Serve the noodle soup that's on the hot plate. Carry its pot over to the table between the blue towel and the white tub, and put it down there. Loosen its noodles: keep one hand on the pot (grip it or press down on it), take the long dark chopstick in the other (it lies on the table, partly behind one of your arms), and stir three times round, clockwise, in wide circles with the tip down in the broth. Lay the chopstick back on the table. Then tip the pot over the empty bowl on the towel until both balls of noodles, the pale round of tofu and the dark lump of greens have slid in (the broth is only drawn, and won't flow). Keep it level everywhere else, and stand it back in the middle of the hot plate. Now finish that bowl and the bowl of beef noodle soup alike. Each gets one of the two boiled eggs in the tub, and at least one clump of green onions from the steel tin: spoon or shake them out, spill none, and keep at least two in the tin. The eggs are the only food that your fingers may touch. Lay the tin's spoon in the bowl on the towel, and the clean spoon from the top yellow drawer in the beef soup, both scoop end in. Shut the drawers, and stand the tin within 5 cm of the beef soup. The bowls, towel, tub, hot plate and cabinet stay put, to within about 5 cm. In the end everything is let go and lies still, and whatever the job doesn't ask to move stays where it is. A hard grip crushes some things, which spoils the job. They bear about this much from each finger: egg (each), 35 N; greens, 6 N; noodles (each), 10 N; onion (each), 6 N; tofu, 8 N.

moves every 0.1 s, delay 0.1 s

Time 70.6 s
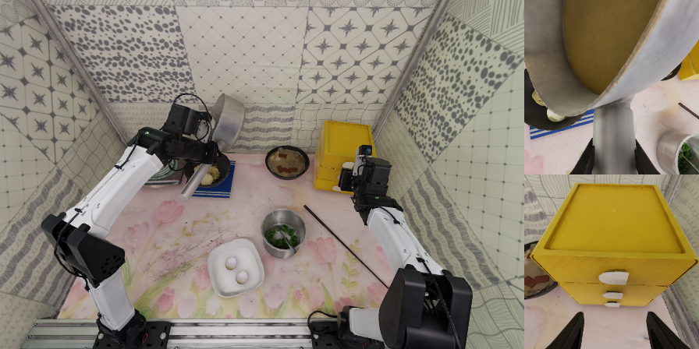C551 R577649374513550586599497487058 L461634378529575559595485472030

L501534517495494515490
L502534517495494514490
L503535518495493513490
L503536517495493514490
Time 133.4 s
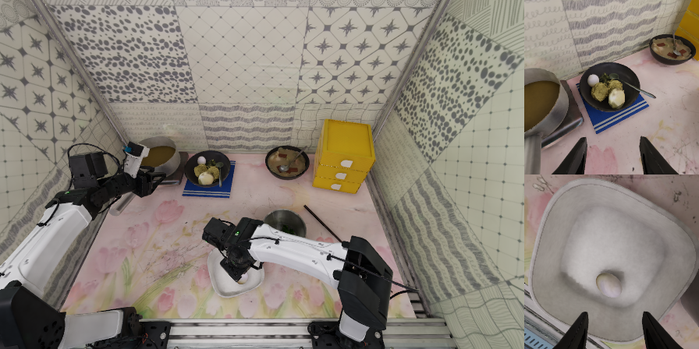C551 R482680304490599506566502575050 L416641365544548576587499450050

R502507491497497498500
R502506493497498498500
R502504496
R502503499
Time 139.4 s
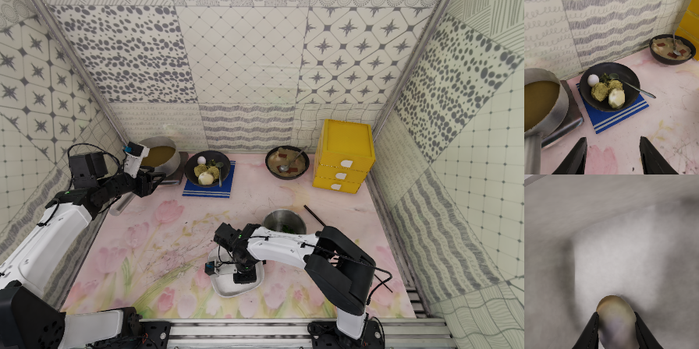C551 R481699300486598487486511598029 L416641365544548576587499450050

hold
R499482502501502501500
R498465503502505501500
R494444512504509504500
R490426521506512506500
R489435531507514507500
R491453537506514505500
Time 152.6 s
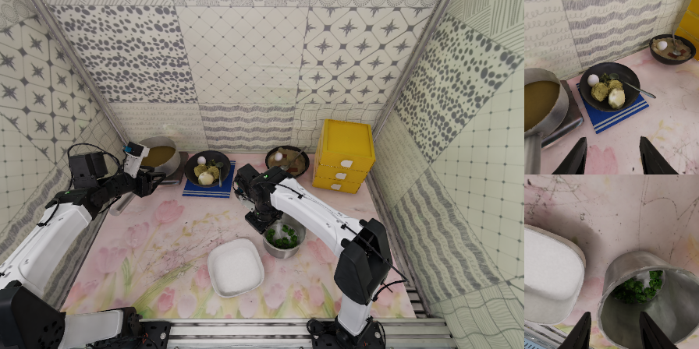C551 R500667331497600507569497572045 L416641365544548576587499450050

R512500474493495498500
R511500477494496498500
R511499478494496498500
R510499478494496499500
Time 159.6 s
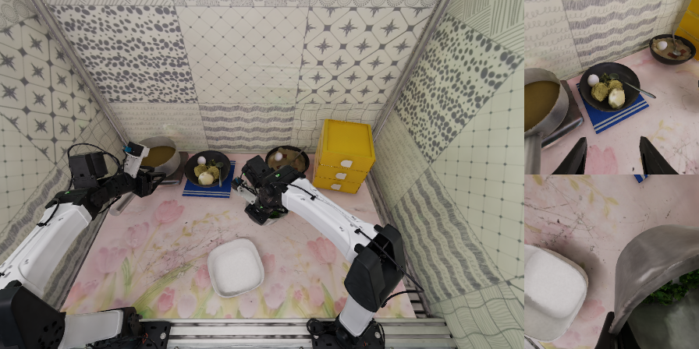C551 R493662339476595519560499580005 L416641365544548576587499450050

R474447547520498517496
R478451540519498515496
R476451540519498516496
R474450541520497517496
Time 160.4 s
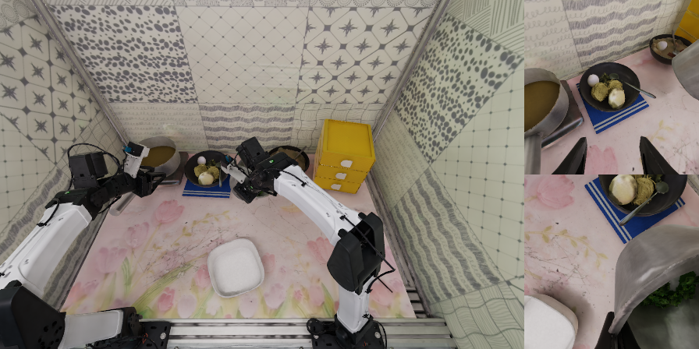C551 R481654357461586532558497581005 L416641365544548576587499450050

R464442546524498520496
R471445538522498518496
R480446528519498515496
R476446528520498516496
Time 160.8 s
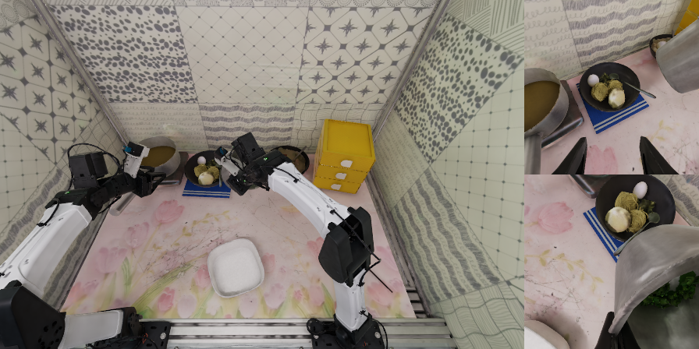C551 R474653365454580537558495582005 L416641365544548576587499450050

R467444534523498518496
R460445539525498520496
R456445540525498522496
R465443530522499519496
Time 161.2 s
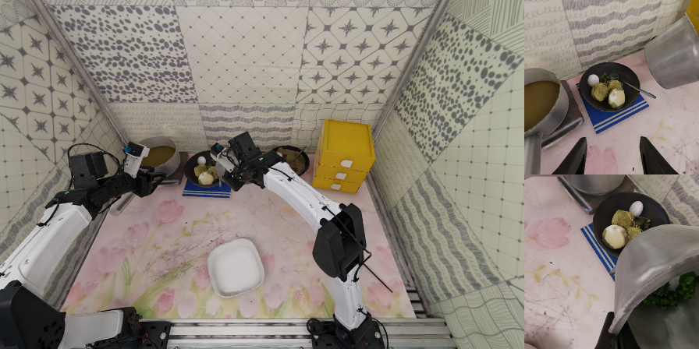C551 R468653371449575542557493582005 L416641365544548576587499450050

R462438531523499521496
R472434525522499519496
R478433522521499518496
R476434523521499518496
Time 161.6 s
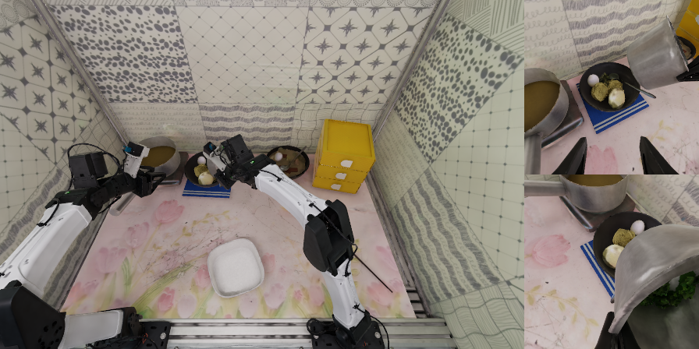C551 R460655376444569546557492582005 L416641365544548576587499450050

R466436528522499520496
R468438526521498519496
R463440527522498520496
R464437526522498521496
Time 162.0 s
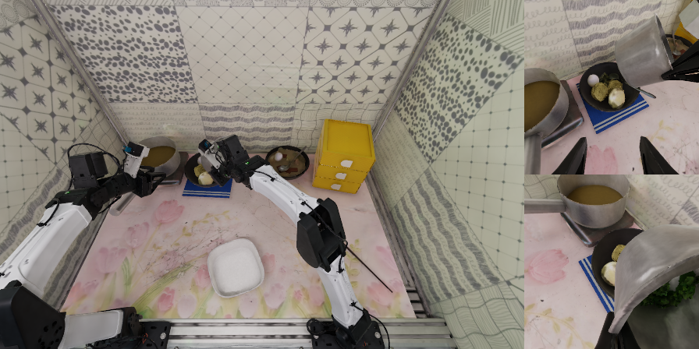C551 R453656381440563549557491582005 L416641365544548576587499450050

R470431524522498520496
R480429518521499518496
R489426512519499516496
R492425511518499516496
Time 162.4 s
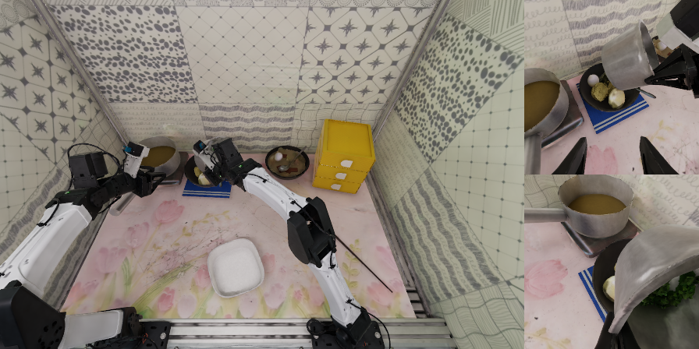C551 R447658384437559550557491582005 L416641365544548576587499450050

R493427510518499515496
R493428510517500515496
R485435517519499517496
R480444522520499519496
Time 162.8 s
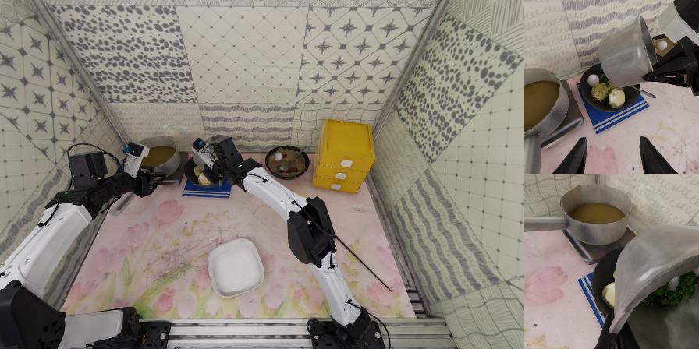C551 R446654385434554552557490582005 L416641365544548576587499450050

R477457524519499518496
R480478522514499515496
R484499520510500510496
R488510517507500507496
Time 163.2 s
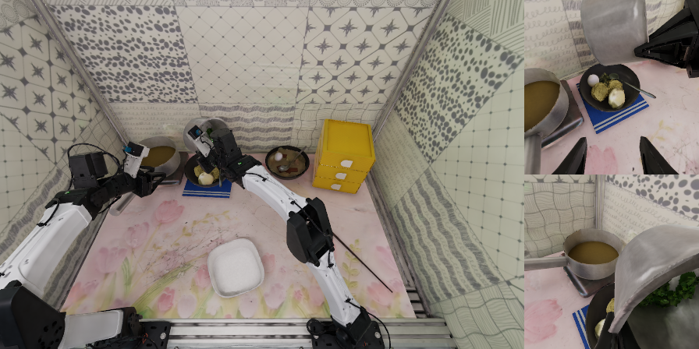C551 R441642391427535559558486580005 L416641365544548576587499450050

R491509516506500507496
R493503515506501507496
R494498513507501507496
R494495513507501507496
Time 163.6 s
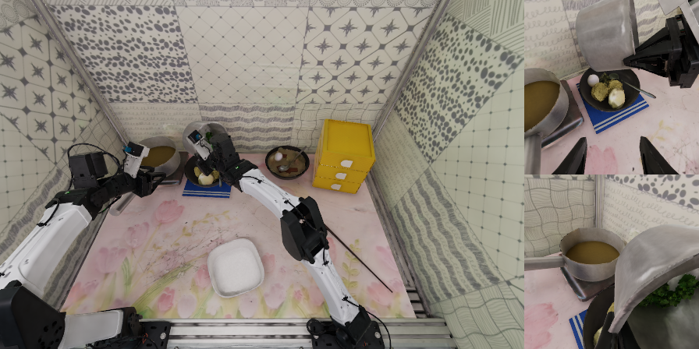C551 R438647393426533559558486580005 L416641365544548576587499450050

R495496514508501507496
R495497514507501507496
R497497512506501506496
R498495510506501505496
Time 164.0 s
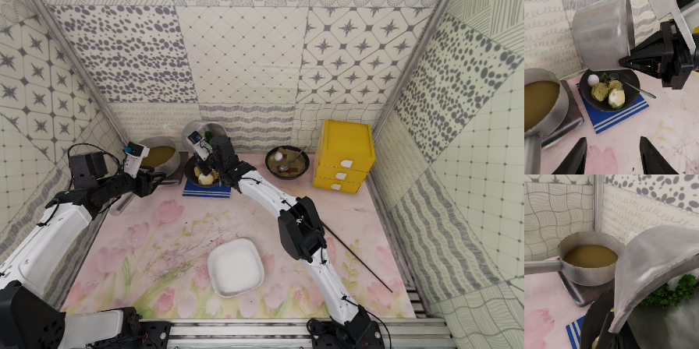C551 R437649395425530560558486580005 L416641365544548576587499450050

R499492508506501505496
R499490508506500504496
R500492508505500504496
R500493508505501504496
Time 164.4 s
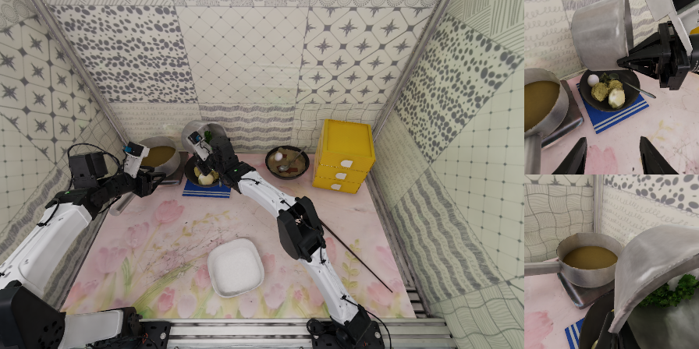C551 R436648395425528560559486580005 L416641365544548576587499450050

R500495507504501503496
R501496506503501502496
R501497504
R501497502
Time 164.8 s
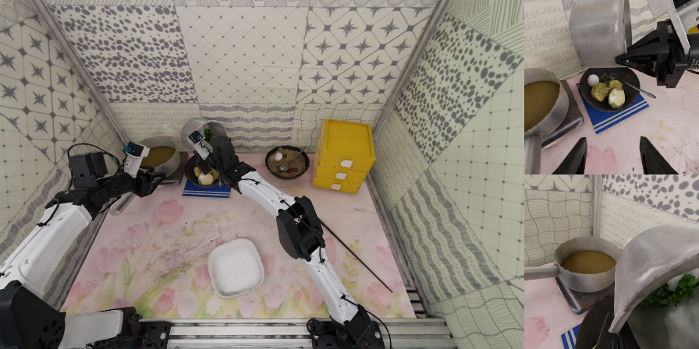C551 R436648397425525561559485579005 L416641365544548576587499450050

R500497501
hold
hold
hold
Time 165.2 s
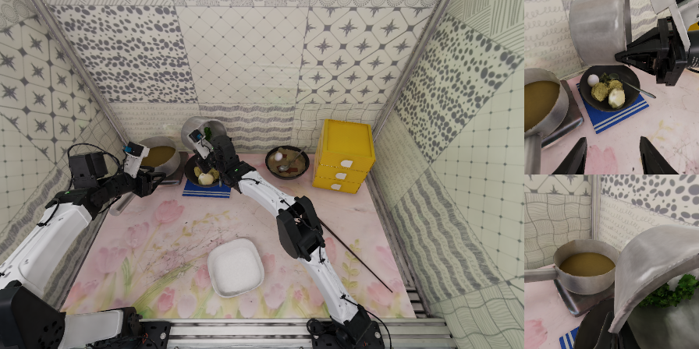C551 R436646397425523561560485579005 L416641365544548576587499450050

R500503499
R500503499
R500503499
R500503499
R500503499
R496508502503499505496
R493513505506499510496
R491525511510500517496
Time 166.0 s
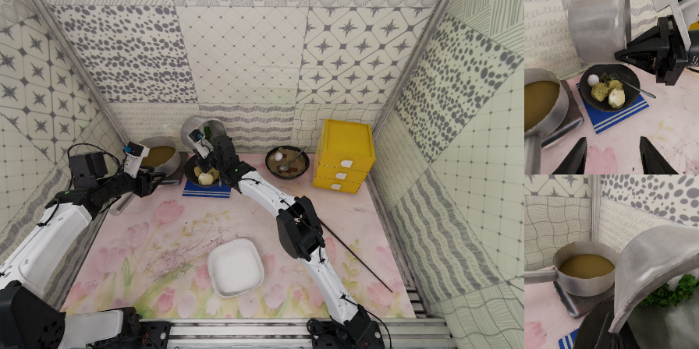C551 R436646398424520562560484579005 L416641365544548576587499450050

R489536515511501521496
R492528513503501522496
R497511509496502523496
R501483505489502524496
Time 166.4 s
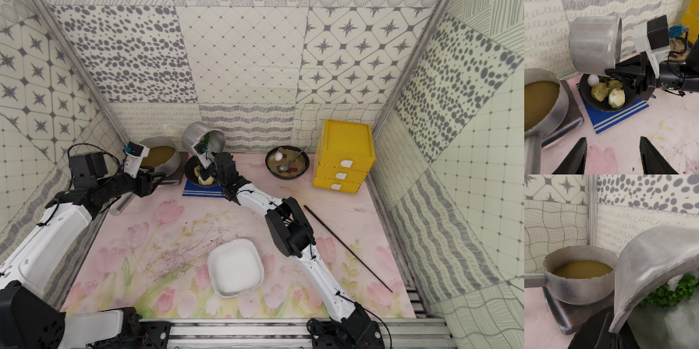C551 R433661402423507563563490577005 L416641365544548576587499450050

R503459503488502526496
R504453503485502526496
R504456503483501525496
R505458503481501524496
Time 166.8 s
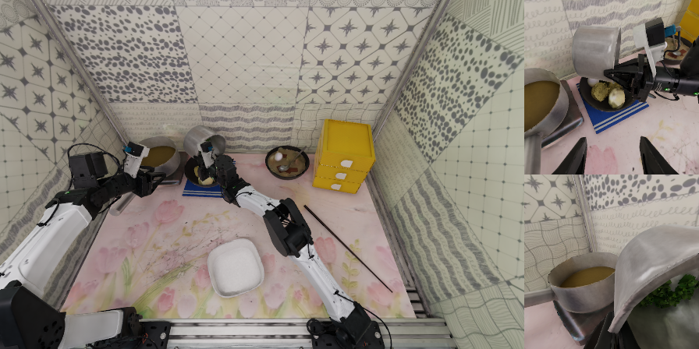C551 R433660403424501565564514576005 L416641365544548576587499450050

R506457503480501523496
R507459504479501523496
R509459505479501522496
R511457506479501523496
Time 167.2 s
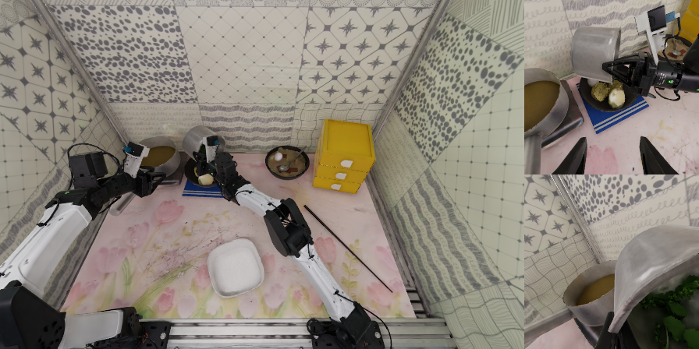C551 R433655404424499565559541569005 L416641365544548576587499450050

R512456507479501523496
R514456508479501523496
R514456508479501523496
R515458508479501523496
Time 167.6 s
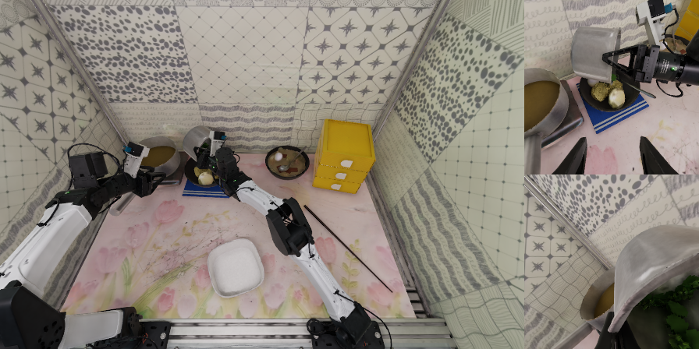C551 R435651406425498566550565558005 L416641365544548576587499450050

R514461507478501523496
R515464508478501523496
R515466508478501523496
R515468506479501521496
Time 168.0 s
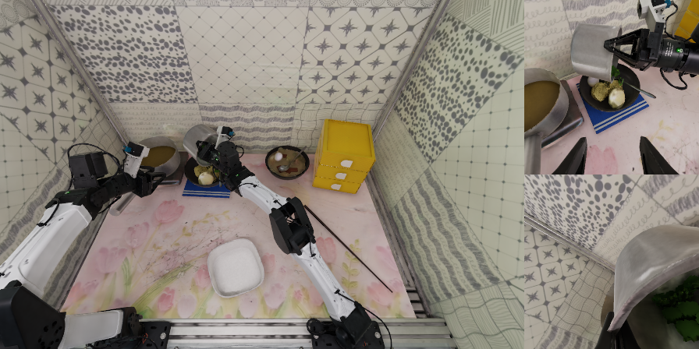C551 R438647410427498568536584541005 L416641365544548576587499450050

R514472505479501518496
R508478495484501507496
R503479488490500498496
R500477483496500492496
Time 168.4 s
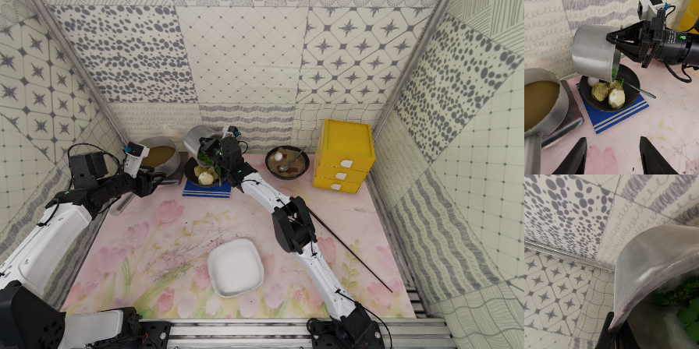C551 R440646412428501570526593525005 L416641365544548576587499450050

R501474484499500492496
R499474482500499492496
R497478482501499493496
R497481482500498492496
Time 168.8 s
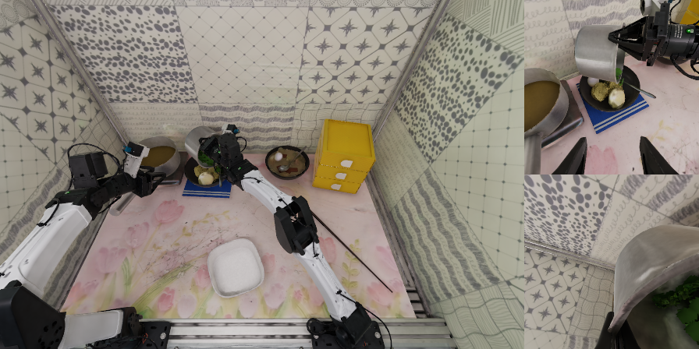C551 R440644410428508569532592523005 L416641365544548576587499450050

R497483483500498492496
R498481483501498492496
R500478485501499494496
R501473487502499497496
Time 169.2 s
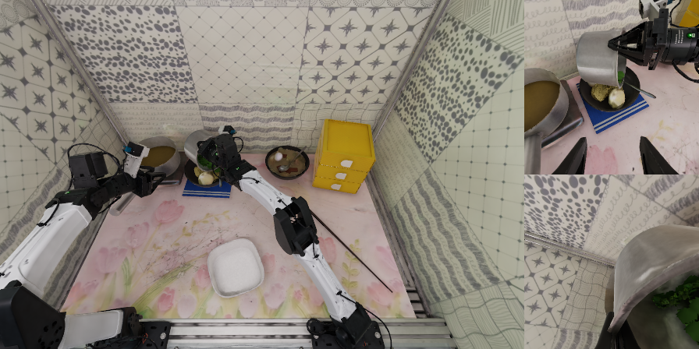C551 R439647407428514568539589523005 L416641365544548576587499450050

R502471489
R503472490
R503473491
R503474491
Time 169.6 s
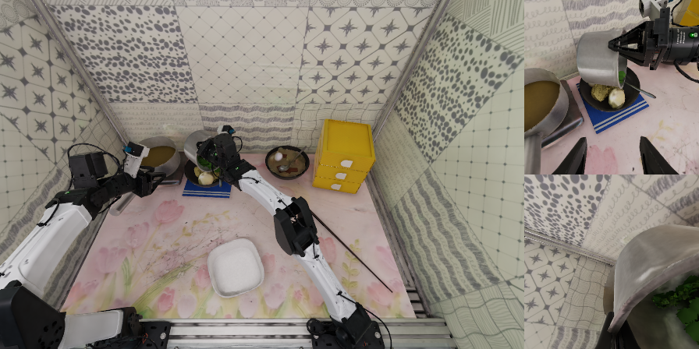C551 R438647406428515567541588524005 L416641365544548576587499450050

R502474492
R501481494
R500493497
R499505500
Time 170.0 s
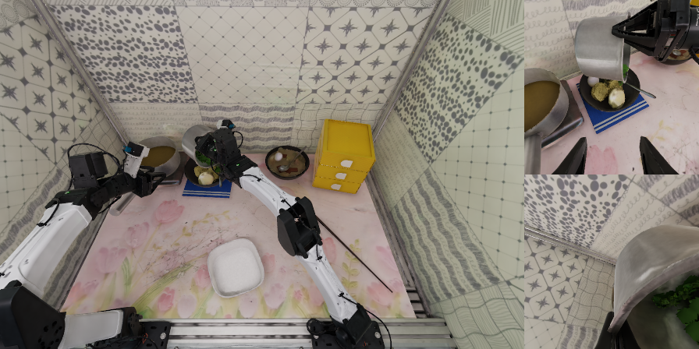C551 R439638404427513568540588526005 L416641365544548576587499450050

R499513502
R500513502
R499512502
R499510502
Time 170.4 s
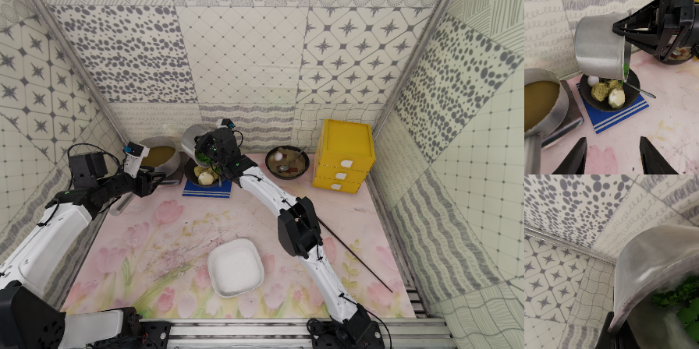C551 R439638404427513568540588526005 L416641365544548576587499450050

R499505502
R499504502
R499504502
R499504502
R499504502
R510500496497504494496
R521496490494508489496
R535492493493512488496
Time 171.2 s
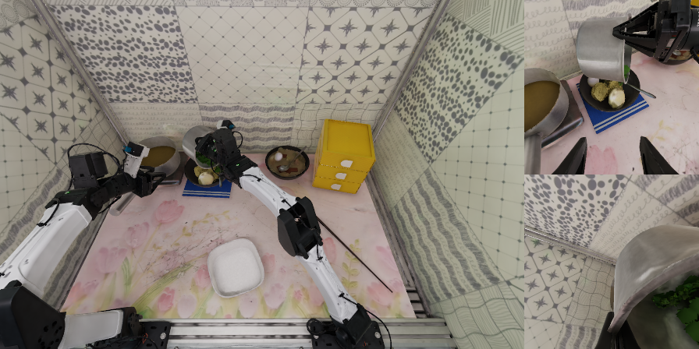C551 R440640404429517568543587523005 L416641365544548576587499450050

R546481495494513490496
R547467498498513494496
R550464505500513498496
R555469512500515500496
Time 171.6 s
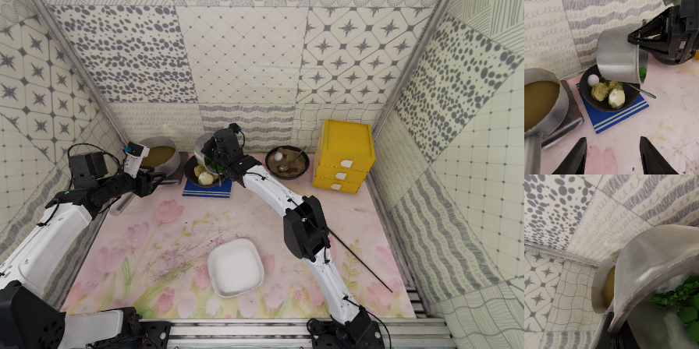C551 R448642402439530573554583511005 L416641365544548576587499450050

R556478515499515500496
R556483516498515501496
R553483514498515502496
R549481511499513502496
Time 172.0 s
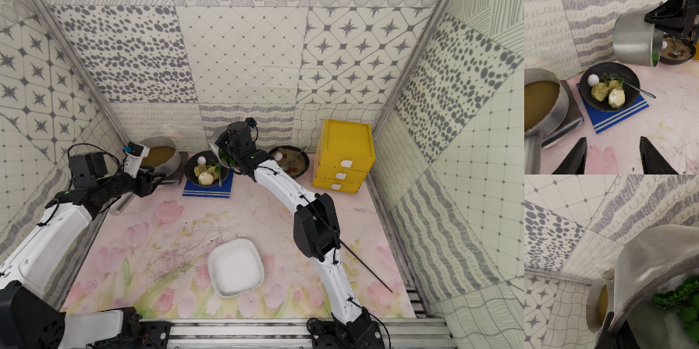C551 R463639408450531581556583503005 L416641365544548576587499450050

R549477511500513503496
R550475512501513504496
R548475511501512505496
R548477512502512505496
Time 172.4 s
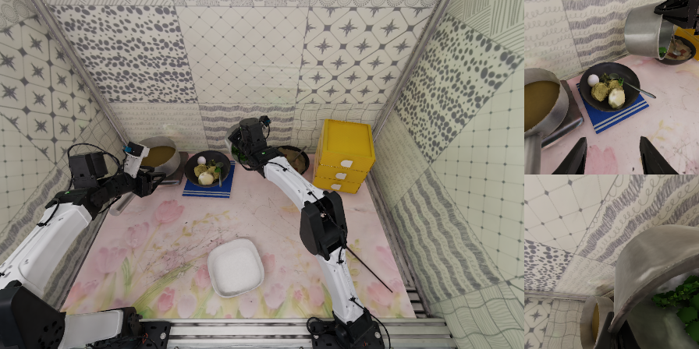C551 R476639414459532585555583495005 L416641365544548576587499450050

R548477513503512506496
R543477511503510506496
R544474513505510506496
R545472514506510507496
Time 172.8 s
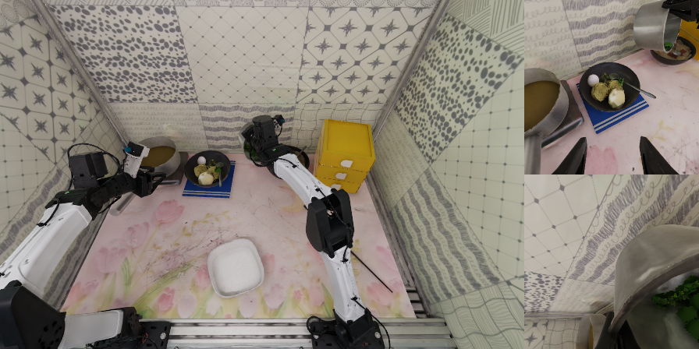C551 R489640419468533589553584488005 L416641365544548576587499450050

R541472512506510507496
R544475511509510508496
R545478510511510508496
R536478505510507507496
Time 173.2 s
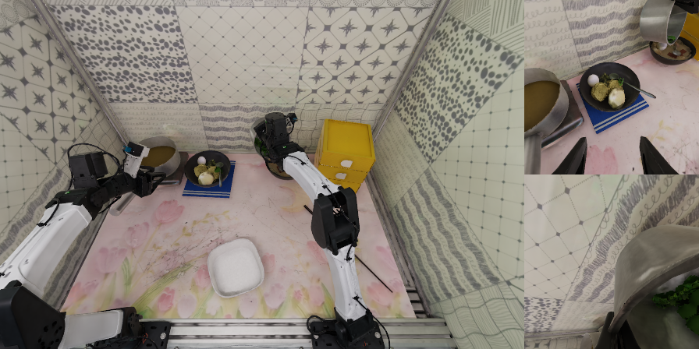C551 R500640425474529592549586486005 L416641365544548576587499450050

R531474500515505508496
R526469494520504509496
R523468489523503509496
R522465489525502509496
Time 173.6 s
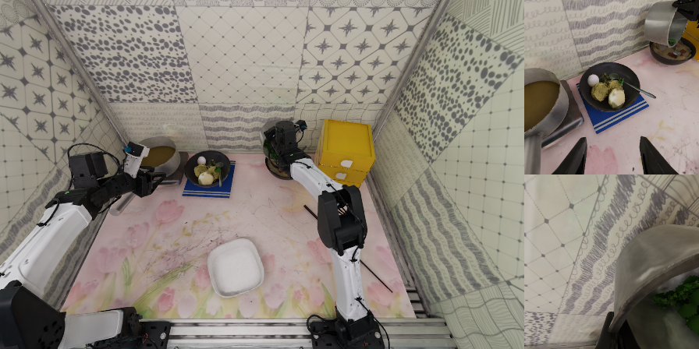C551 R509645425479523595545589489005 L416641365544548576587499450050

R523464489526503507496
R524467489526503504496
R515469490522503494496
R505469492519503485496
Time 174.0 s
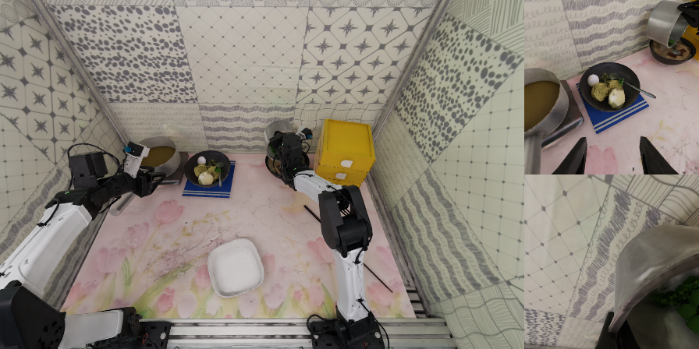C551 R515647423481507598542591502005 L416641365544548576587499450050

R497471493516503479496
R494479493514503475496
R489490493511502473496
R487498493509501471496
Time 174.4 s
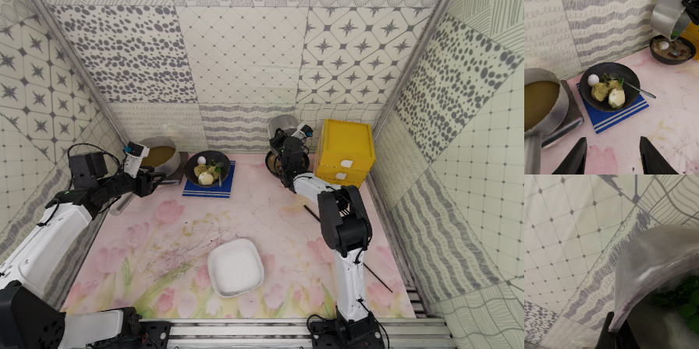C551 R515642423483498599559580512005 L416641365544548576587499450050

R488506495507501470496
R490513496506502469496
R491519497505502469496
R491523498505502469496
